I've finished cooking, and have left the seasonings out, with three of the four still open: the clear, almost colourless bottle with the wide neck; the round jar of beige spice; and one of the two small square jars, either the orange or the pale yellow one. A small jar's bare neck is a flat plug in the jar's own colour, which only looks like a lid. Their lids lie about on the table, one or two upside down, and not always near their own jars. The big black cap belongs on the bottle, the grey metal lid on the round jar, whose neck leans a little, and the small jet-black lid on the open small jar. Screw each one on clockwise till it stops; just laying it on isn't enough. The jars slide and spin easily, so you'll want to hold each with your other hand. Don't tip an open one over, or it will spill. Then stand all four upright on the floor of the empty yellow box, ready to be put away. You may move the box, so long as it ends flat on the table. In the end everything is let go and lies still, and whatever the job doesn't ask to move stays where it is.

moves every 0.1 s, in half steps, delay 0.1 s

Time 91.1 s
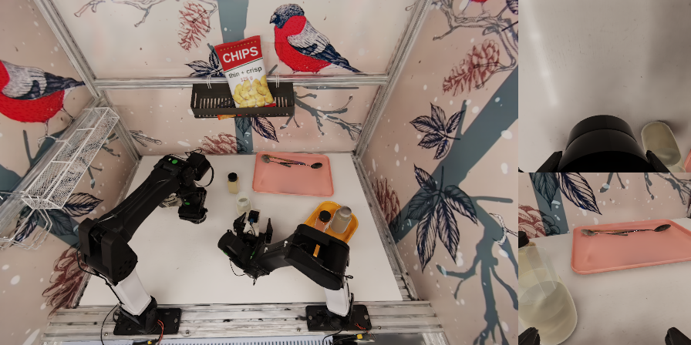C550 R493697361521516597597505478086 L441683352503600501505499600055

R464500502507494500500
R464502502507494500500
R464504502506494501500
R461504502506492501500
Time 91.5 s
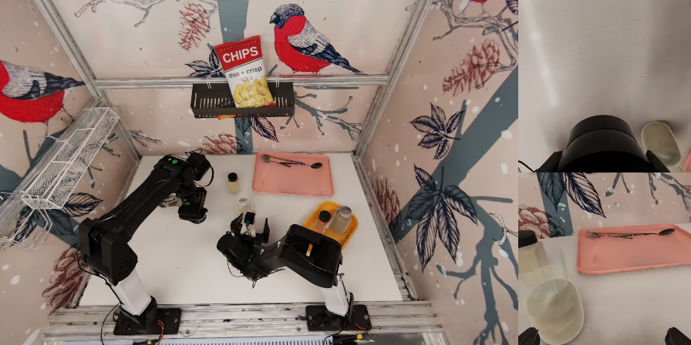C550 R491698361520513597598504480086 L441683352503600501505499600055

R466498501504494502500
R470496500504494505500
R476496501504496505500
R478498501502496503500
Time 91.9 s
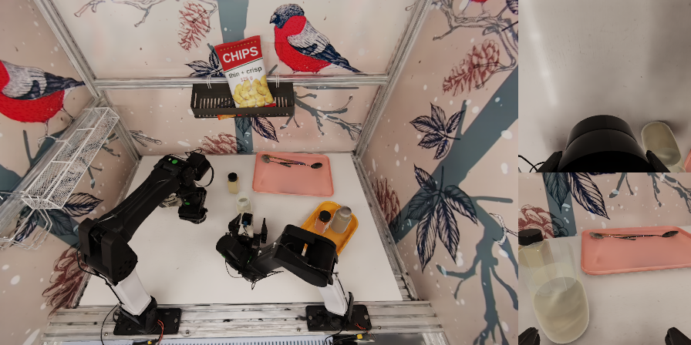C550 R489698361519511598598504481086 L441683352503600501505499600055

R478500501
R477502500
R482502499
R487500500
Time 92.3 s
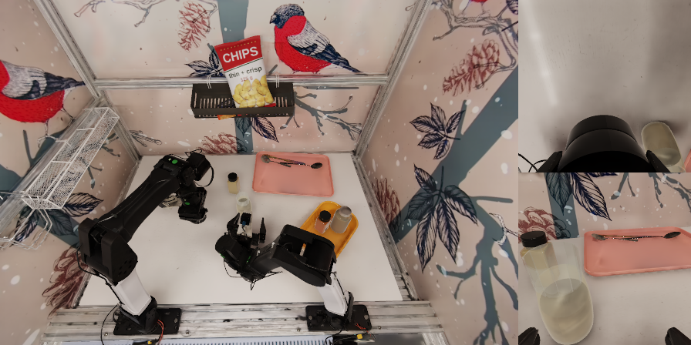C550 R487697361518511598598504481086 L441683352503600501505499600055

R496500501
R497502502
hold
hold
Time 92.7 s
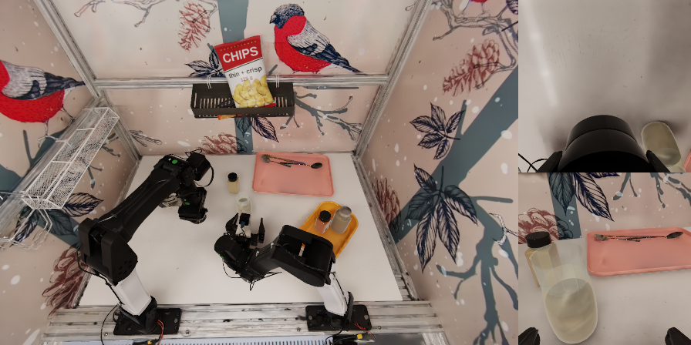C550 R486697361518510598598505482086 L441683352503600501505499600055

hold
hold
hold
hold
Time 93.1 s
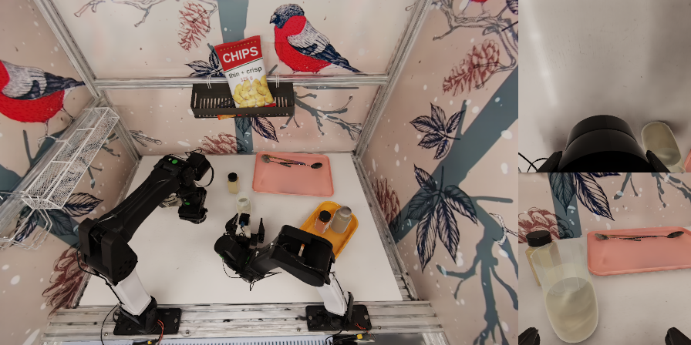C550 R486698361517511598598505482086 L441683352503600501505499600055

hold
hold
R480508507508500497500
R459518516515498494500
R448526531521500492500
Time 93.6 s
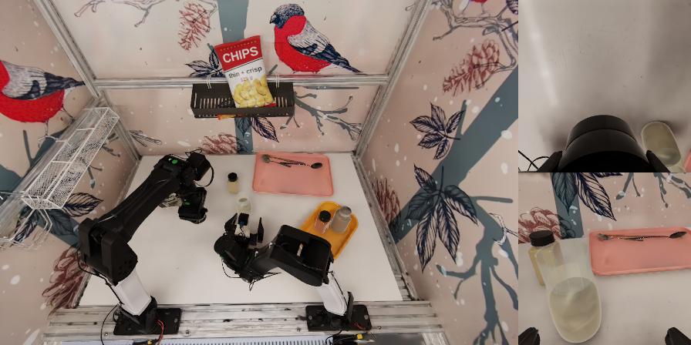C550 R483700362516509598599504484086 L441683352503600501505499600055

R454518542527500492500
R476496555524504499500
R499484568521506504500
R515482566515504506500
